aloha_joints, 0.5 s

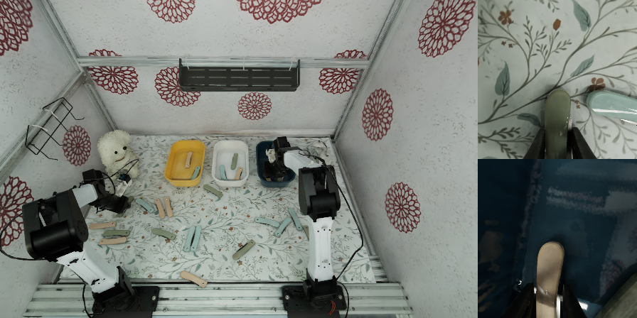R joints 7 129 96 -42 -13 2, 490 -200 21, 29 25 -92, 16 -96 -21, 31. L joints 24 103 56 -27 11 40, 340 413 14, 35 -11 -93, -31 -95 -1, 24. Camera -125 -53 879, 64 -1 -77, -1 -100 1
[0.415, 1.795, 0.974, -0.476, 0.192, 0.694, 0.26, 0.129, 2.250, 1.669, -0.728, -0.220, 0.040, 0.33]

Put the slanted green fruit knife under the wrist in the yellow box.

[0.412, 1.744, 1.035, -0.606, 0.175, 0.671, 0.00, 0.128, 2.213, 1.718, -0.805, -0.228, 0.042, 0.31]
